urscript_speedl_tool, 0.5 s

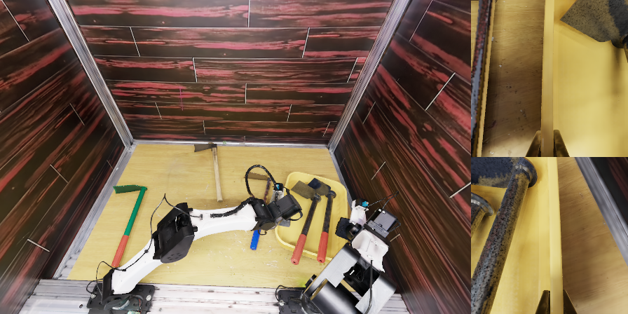R 407 742 341, 12 78 61, 93 13 -34, 7. L 177 743 397, 39 75 54, 92 -25 -31, 7. Camera 826, 0 73 68, 100 0 0

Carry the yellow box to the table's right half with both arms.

speedl(in_tool([-0.045, 0.002, 0.023, 0.00, -0.09, 0.06]), a=5) # right
rq_move(135) # right
speedl(in_tool([-0.041, -0.025, 0.023, 0.07, -0.08, 0.05]), a=5) # left
rq_move(136) # left
